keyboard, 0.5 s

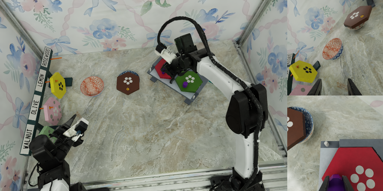R 81 721 523, -50 79 37, 61 2 79, 19. L -277 698 259, 22 31 93, 69 62 -37, 38. Camera 853, -2 88 47, 100 2 0

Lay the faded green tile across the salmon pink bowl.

R> x19 L> a39 r14 s46 k12 q13 l10
